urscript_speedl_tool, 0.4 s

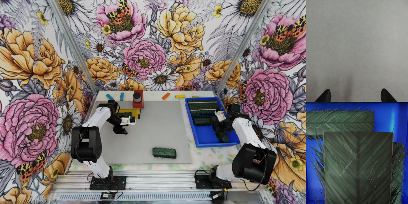R 431 766 429, -1 94 33, 100 0 4, 38. L -178 787 430, 44 90 -1, 4 -3 -100, 63. Camera 885, 0 76 65, 100 0 0

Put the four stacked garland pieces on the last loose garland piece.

speedl(in_tool([0.000, 0.000, 0.000, 0.00, 0.00, 0.00]), a=5) # right
rq_move(180) # right
speedl(in_tool([-0.105, -0.209, -0.013, 0.02, 0.00, -0.15]), a=5) # left
rq_move(78) # left
